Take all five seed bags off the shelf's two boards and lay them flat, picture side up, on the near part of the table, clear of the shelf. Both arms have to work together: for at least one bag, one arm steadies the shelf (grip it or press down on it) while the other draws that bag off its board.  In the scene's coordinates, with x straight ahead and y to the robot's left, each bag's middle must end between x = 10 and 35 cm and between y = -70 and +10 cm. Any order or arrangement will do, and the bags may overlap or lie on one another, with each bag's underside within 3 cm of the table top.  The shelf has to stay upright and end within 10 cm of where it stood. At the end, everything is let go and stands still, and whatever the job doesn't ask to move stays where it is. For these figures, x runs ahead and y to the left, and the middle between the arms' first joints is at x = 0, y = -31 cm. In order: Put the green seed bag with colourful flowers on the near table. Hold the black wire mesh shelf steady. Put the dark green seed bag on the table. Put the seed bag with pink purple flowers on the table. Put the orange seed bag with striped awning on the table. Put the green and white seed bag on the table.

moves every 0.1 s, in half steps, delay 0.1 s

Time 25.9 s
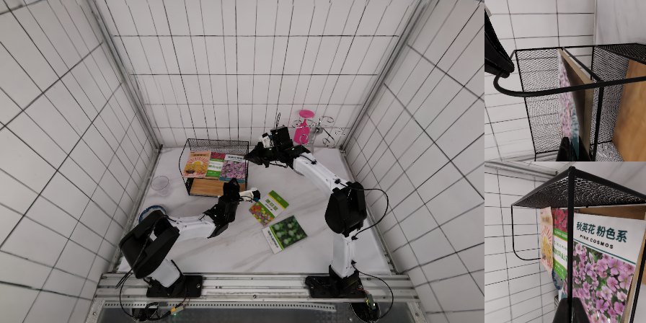C549 R507663394418549529551586499005 L495680376511520597496598481003

L455464492494496504498
L448456493495496502498
L457470497495496502498
L475490497494498504498
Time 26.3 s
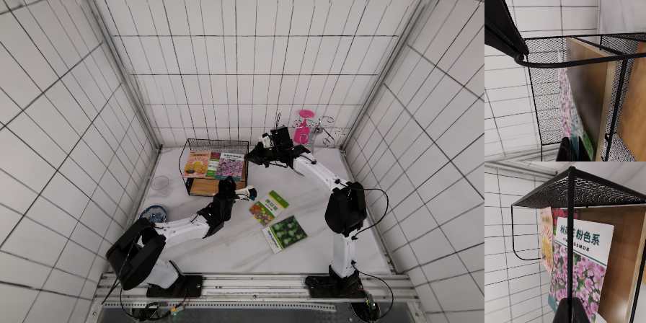C549 R507663394418549529551586499005 L490674375509520598497598480003

L488506497494500504498
L490510498494500504498
L490504498
L490502498
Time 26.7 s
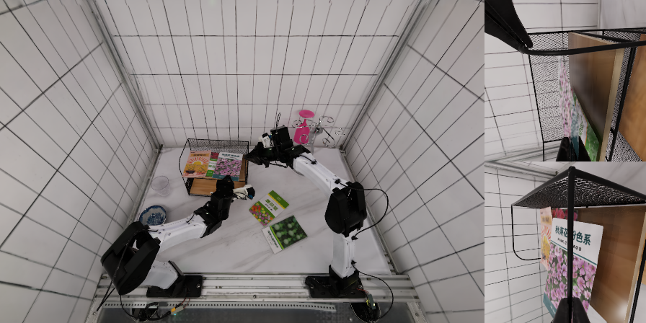C549 R507663394418549529551586499005 L489673374509522597496598478003

L489500499
L494496499
L496496500
hold
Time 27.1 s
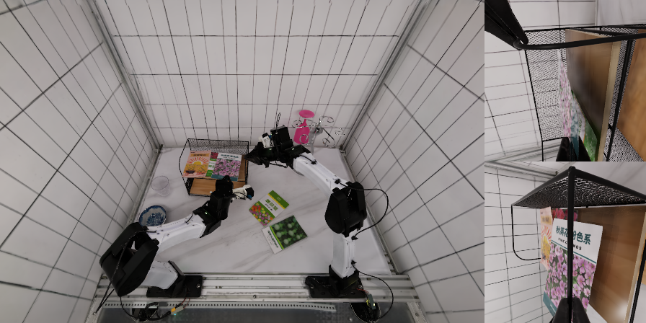C549 R507663394418549529551586499005 L488674374508523597495597477003

hold
hold
L480500449505508498498
L463498396508514497498
L450502357512524497498
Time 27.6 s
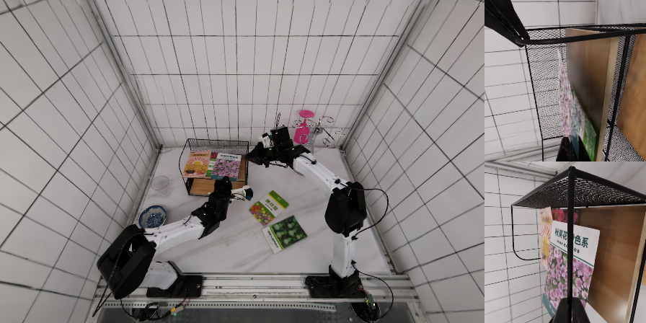C549 R506663394418549529551586499005 L485673371510522597495597478003

L458504351513530500498
L474520368512536503498
L491536379507540508498
L528548398500542513498
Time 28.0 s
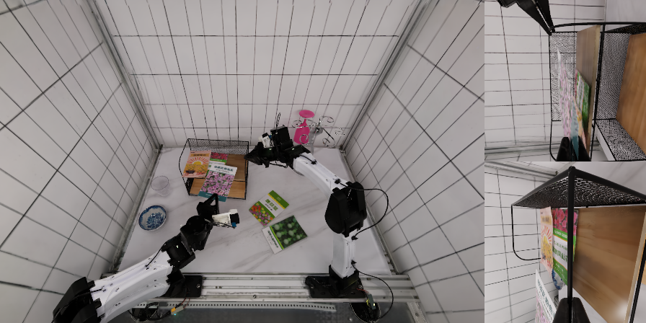C549 R507663394418549529551586499005 L478669347526509596501600491003

L558554410497544516498
L587564433494540522498
L595564450496534518498
L598558476498526514498
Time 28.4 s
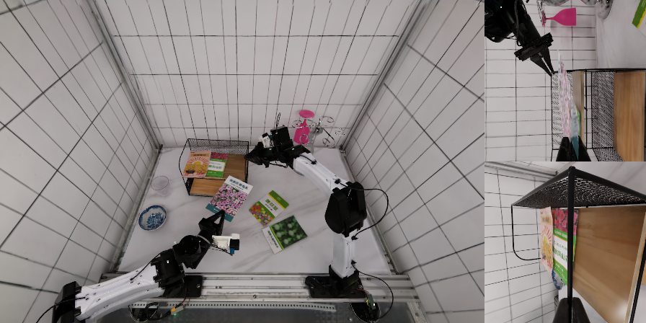C549 R507663394418549529551586499005 L488673331550509586496600492003

L601544493500524504498
L594530511503524495498
L593516520505530485498
L575508529508534479498
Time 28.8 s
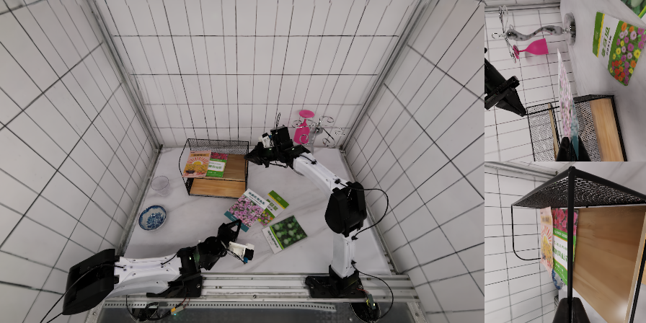C549 R507663394418549529551586499005 L502690330558524578480597486003

L563498530511538472498
L545498521511538477498
L531502510509540482498
L516498499501534494498
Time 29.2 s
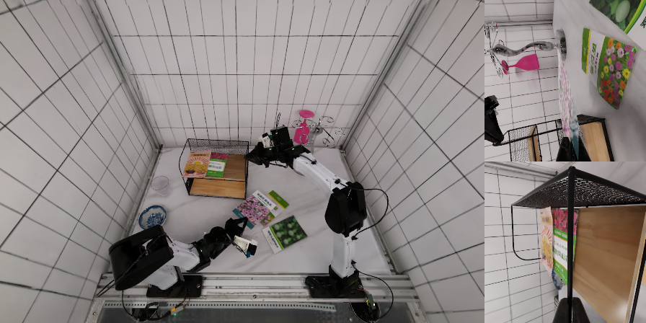C549 R506663394418549529551586499005 L508698337567524570481597485003

L506508492492530507498
L505524485483520521498
L503542484476510531498
L506578487477506529498
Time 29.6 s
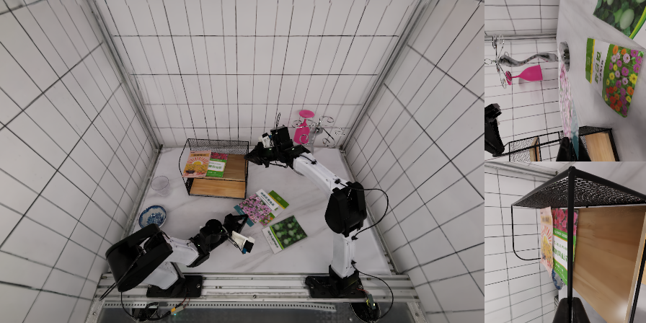C549 R506663394418549529551586499005 L508696338574525563480597484003

L502608490481504526498
L501608489487504518498
L502570492497502507498
L505526494506502496498
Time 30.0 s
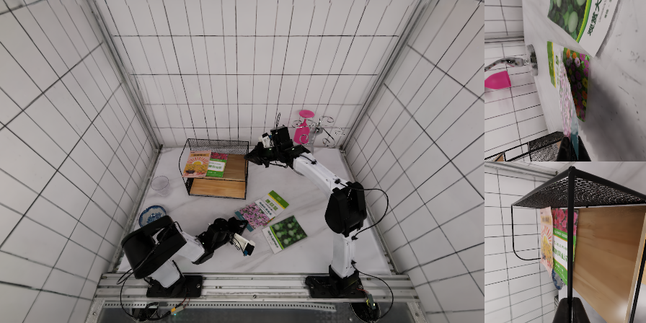C549 R506663394418549529551586499005 L508711338569542558467591473003

L505522494506502496498
L502526492505502498514
L497530492503502499509
L494524490502502501540
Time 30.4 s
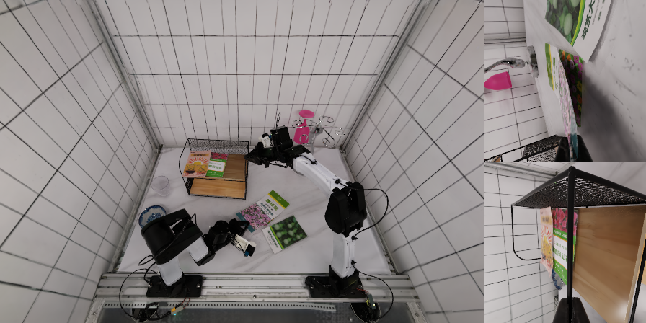C549 R506663394418549529551586499005 L509715338570540559469592475009

L497510492503502499537
L499500493504502500523
L495504491
L481508480
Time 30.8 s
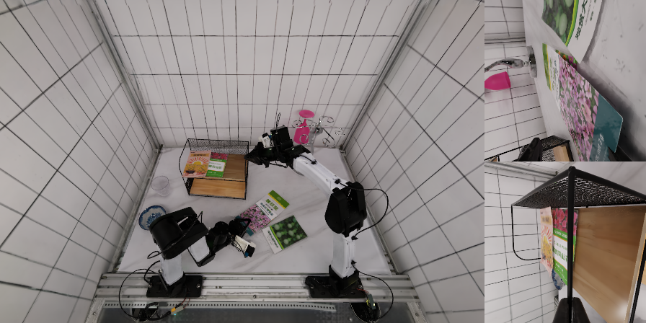C549 R506663394418549529551586499005 L509716338571539559470592475050

L468508469
L460498463
L464478468
L475470477499484502500
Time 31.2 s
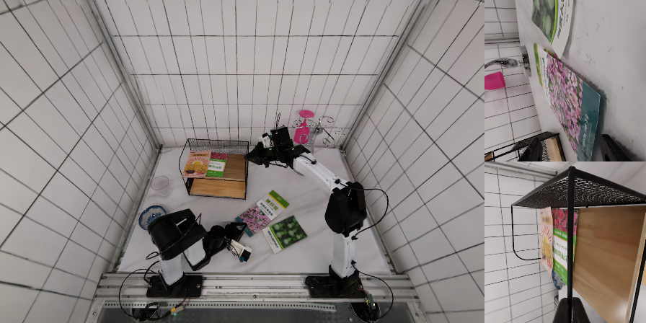C549 R506663394418549529551586499005 L504717334570541559468591475050

L480488482493466510500
L466496506486456516520
L442496543482448518520
L415484577486448516511
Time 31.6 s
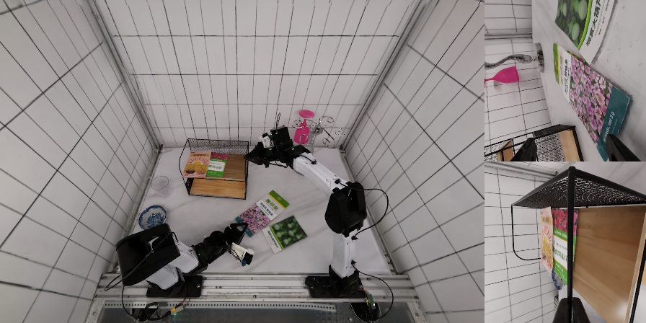C549 R506663394418549529551586499005 L505707331566537565474593474064

L404482581489456515500
L393492571491464514500
L394492560496472509500
L397486553504478506500
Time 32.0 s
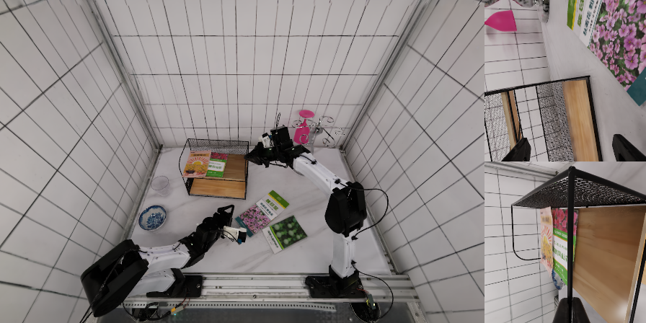C549 R506663394418549529551586499005 L489699347546537581482593468070

L404478549508480502500
L404476543510480502500
L406476540511480501500
L405474537511476501500
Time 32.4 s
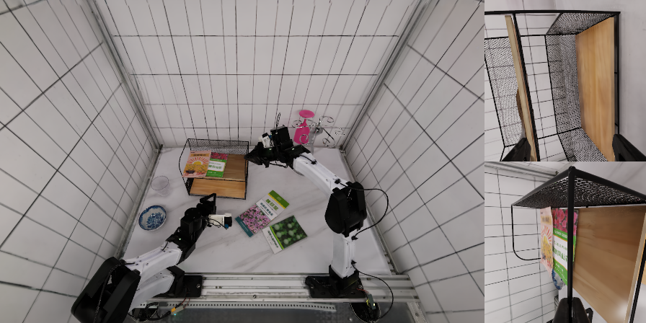C549 R506663394418549529551586499005 L471693357531531590489595471070

L407472538511474501500
L411462538512472499500
L415450539513470500500
L450454531513480500500
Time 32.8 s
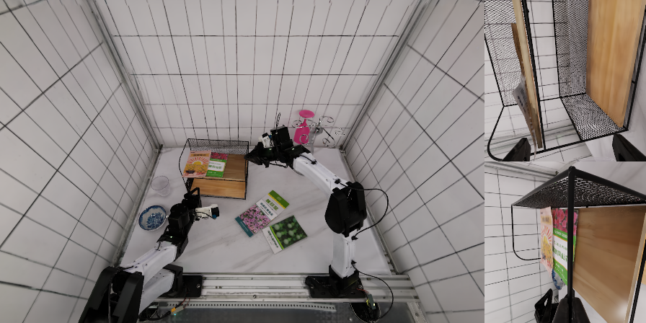C549 R506663394418549529551586499005 L454690364514528595495596473070

L478468518509492500500
L494488508
L499494506
L502494505
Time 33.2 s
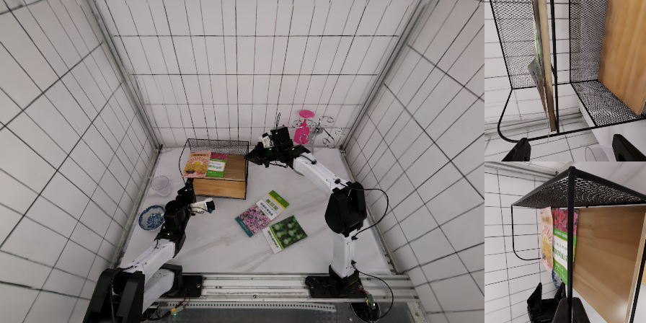C549 R506663394418549529551586499005 L449686366508524597497597476070

L502494505
L502492505
L500490504
L501492503
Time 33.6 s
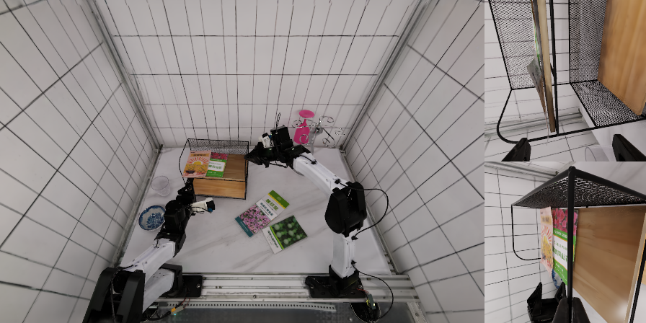C549 R506663394418549529551586499005 L449686367508524597497597476070

hold
hold
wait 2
L498498528501500503500
L498496556
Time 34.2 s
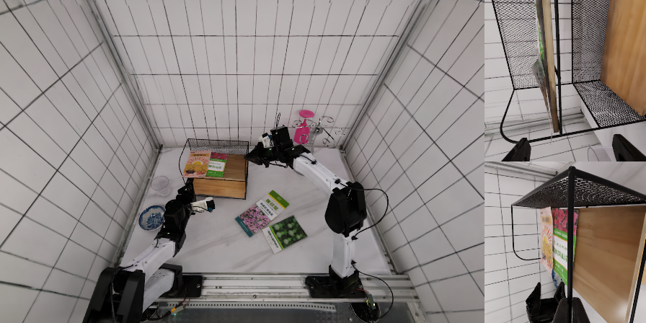C549 R506663394418549529551586499005 L449685367508523597496597477070

L499494577
L503490581
L506486580507502499500
L506492580507502499500
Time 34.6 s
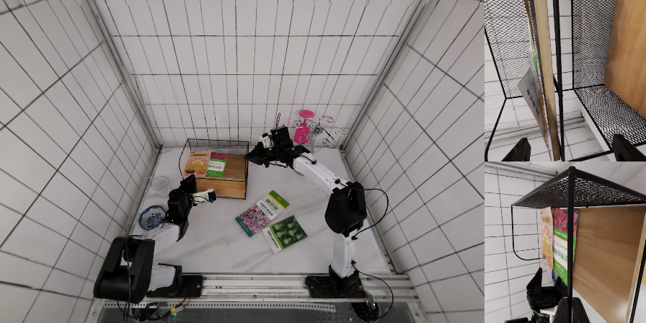C549 R506663394418549529551586499005 L449686379507525596495597475070

L504520553
L500544522
L500546500
L499538493
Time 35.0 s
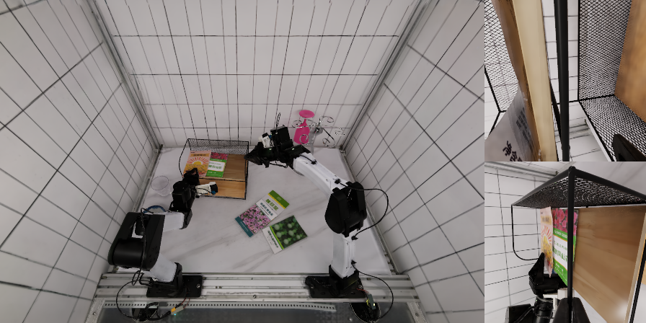C549 R506663394418549529551586499005 L450689389508523597495597477070

L497526474
L496526456
L494526442493500501500
L493524435493500501500
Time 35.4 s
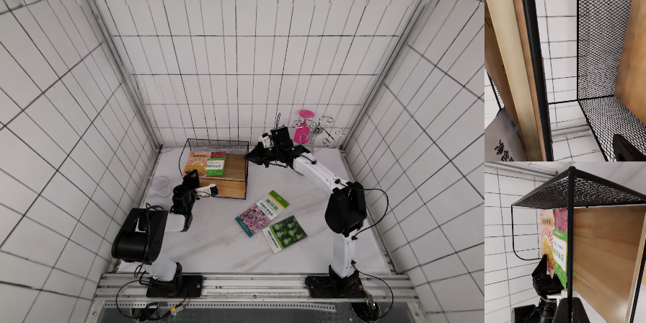C549 R506663394418549529551586499005 L450690386508519598496598481070

L495502449491500500500
L497482465491500500500
L499460479491500500460
L499458484488500501460
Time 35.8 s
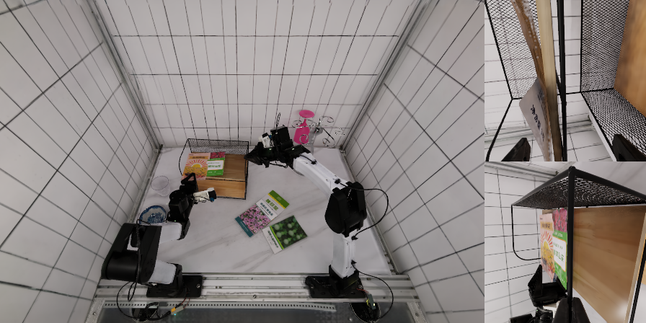C549 R506663394418549529551586499005 L449685380508517598496598483061

L499482488487498500460
L499512488484498501469
L498538490481498502479
L498536490482498500500
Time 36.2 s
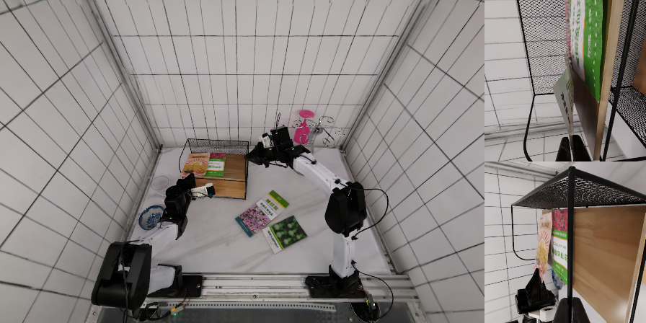C549 R506663394418549529551586499005 L449677380508515599496599485003

L500534491484500501500
L500532491484500501500
L505516489484498501499
L510500489486498502499
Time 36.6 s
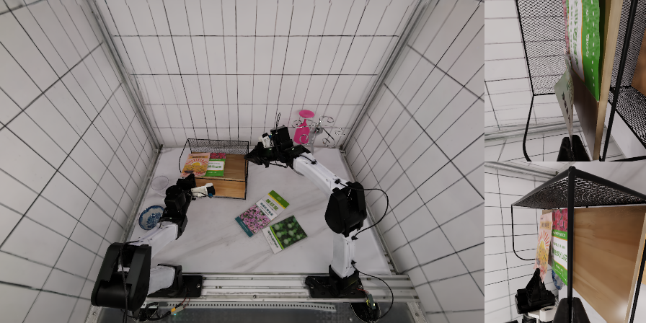C549 R506663394418549529551586499005 L449676380508516598496599484002

L523488484487498500499
L532480484489498499499
L521488488492496498499
L503498493492494498499
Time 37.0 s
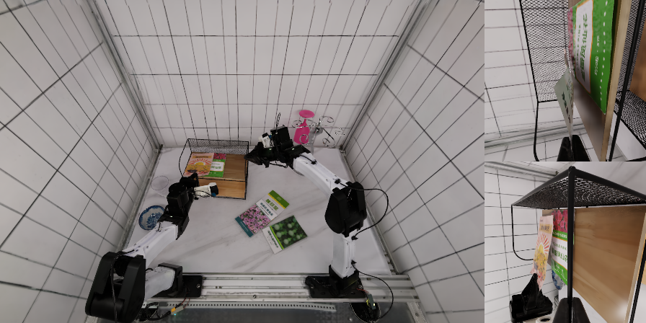C549 R506663394418549529551586499005 L454673378510520598494598481002

L491508496494494499499
L491506496495494497499
L494500499
L494496499
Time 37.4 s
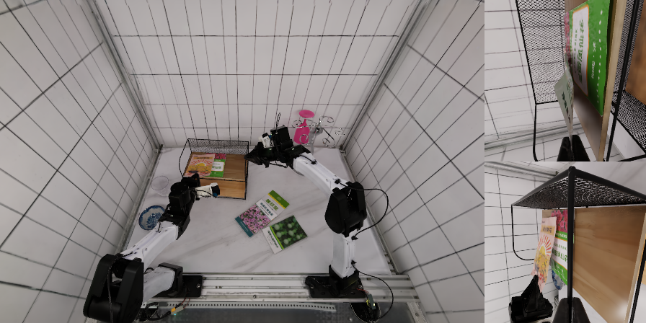C549 R506663394418549529551586499005 L454674377509523597494597478002

L496496500
L496498498
hold
hold
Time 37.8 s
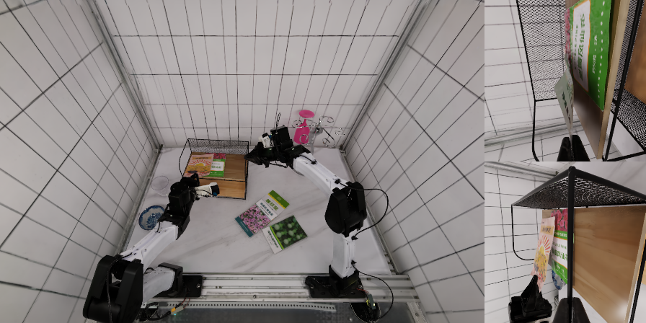C549 R506663394418549529551586499005 L454673377507523597496597477002

hold
hold
L504478460506504501499
L504458418513504500499
L520462383515506501499
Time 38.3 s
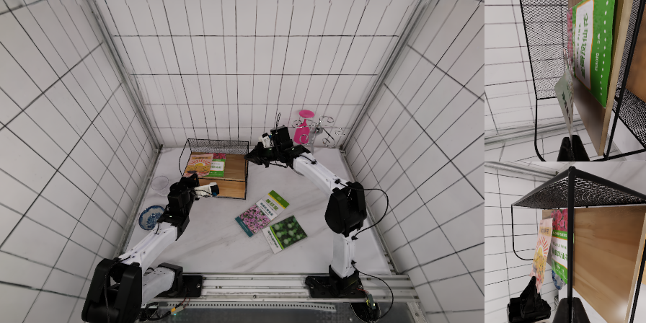C549 R506663394418549529551586499005 L454670374508520598496598480002

L536494373508504502499
L547540383496502505499
L542566392490498506499
L530576404489494508499
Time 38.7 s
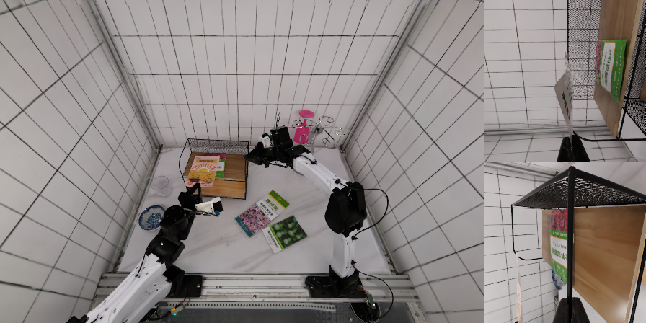C549 R506663394418549529551586499005 L463660353518505598500600495002

L521582413489490510499
L513590431489488510499
L509592444490488511499
L505604467488486512499
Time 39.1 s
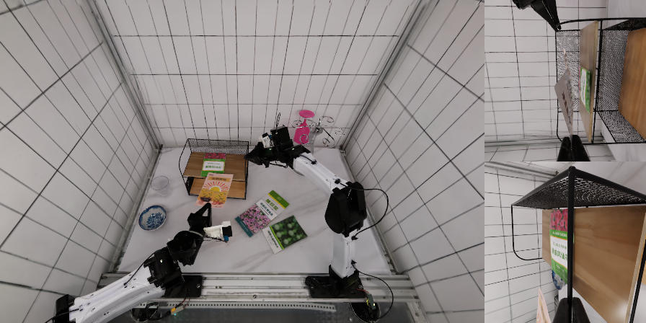C549 R506663394418549529551586499005 L473669337526508596498600492002

L508608479484488510499
L510614485473492510499
L510612483466498506499
L502604472457500506499
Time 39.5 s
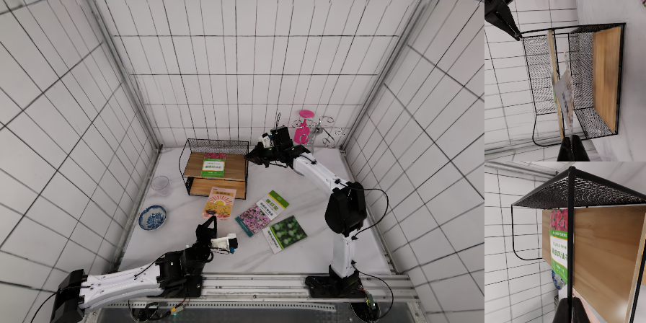C549 R506663394418549529551586499005 L476685333523520595491598482002

L496606463449502509499
L495602473461502508499
L496602489475500506499
L493588497482500505499
